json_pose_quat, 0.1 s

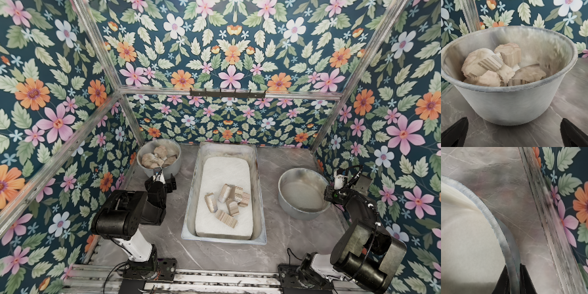R 312 -470 131, 61 -12 -78, -23 -97 -4, 8. L 376 344 105, 93 25 -26, 24 -97 -5, 92. Camera -118 34 865, 69 2 -72, 4 -100 1
{"right": {"position": [0.312, -0.470, 0.131], "rotation": [0.022, 0.937, -0.116, 0.329], "gripper": 0.008}, "left": {"position": [0.376, 0.344, 0.105], "rotation": [0.096, -0.789, -0.081, -0.601], "gripper": 0.092}}

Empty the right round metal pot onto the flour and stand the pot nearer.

{"right": {"position": [0.300, -0.450, 0.112], "rotation": [-0.036, 0.944, -0.148, 0.292], "gripper": 0.000}}
